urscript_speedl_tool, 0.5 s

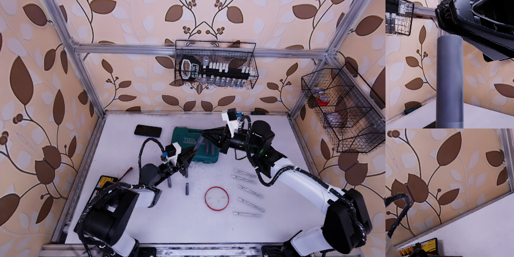R 63 573 447, -96 0 29, 28 33 90, 3. L 20 654 426, 81 -26 53, 55 -1 -84, 13. Camera 909, 2 77 63, 100 -3 0

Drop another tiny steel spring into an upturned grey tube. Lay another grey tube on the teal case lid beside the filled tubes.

speedl(in_tool([-0.001, 0.000, 0.000, -0.02, 0.01, 0.02]), a=5) # right
rq_move(205) # right
speedl(in_tool([0.000, 0.000, 0.000, 0.00, 0.00, 0.00]), a=5) # left
rq_move(255) # left
